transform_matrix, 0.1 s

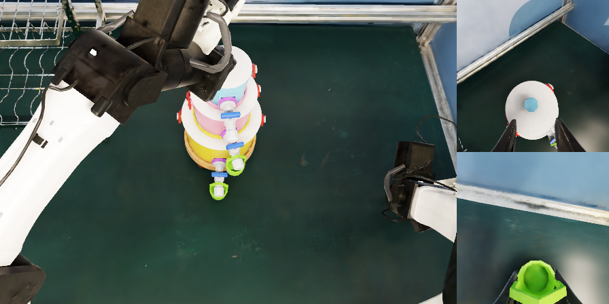R 266 -472 28, 15 -68 -72, -97 -23 2, 35. L 402 -19 342, 59 -48 -65, -65 -76 -3, 40. Camera -4 4 866, 43 -6 -90, -3 -100 5
right matrix: 0.179 -0.973 0.146 0.266 -0.698 -0.230 -0.678 -0.472 0.694 0.019 -0.720 0.028; gripper: 0.035
left matrix: 0.482 -0.652 0.586 0.402 -0.443 -0.758 -0.479 -0.019 0.756 -0.029 -0.654 0.342; gripper: 0.040

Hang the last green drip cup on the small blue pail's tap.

right matrix: 0.171 -0.972 0.159 0.272 -0.695 -0.234 -0.680 -0.472 0.698 0.006 -0.716 0.043; gripper: 0.020
left matrix: 0.489 -0.645 0.587 0.400 -0.438 -0.764 -0.474 -0.016 0.754 -0.026 -0.656 0.342; gripper: 0.042
